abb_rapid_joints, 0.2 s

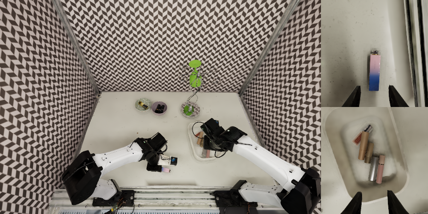R joints 36 72 58 -61 16 43, 229 -191 136, 36 -7 -93, -16 -99 1, 40. L joints -50 80 46 -43 15 47, 140 73 58, -7 -34 -94, -99 14 2, 39. Camera -115 70 877, 63 0 -78, 0 -100 0
T_ROB_R: MoveAbsJ [36.2,71.7,58.1,-61.2,15.6,43.0], vmax, fine, tool0;
T_ROB_R: g_MoveTo 39.9;
T_ROB_L: MoveAbsJ [-49.8,80.0,46.2,-42.5,15.4,46.6], vmax, fine, tool0;
T_ROB_L: g_MoveTo 39.3;

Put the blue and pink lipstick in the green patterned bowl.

T_ROB_L: MoveAbsJ [-50.7,80.0,46.0,-42.4,16.2,48.3], vmax, fine, tool0;
T_ROB_L: g_MoveTo 39.6;
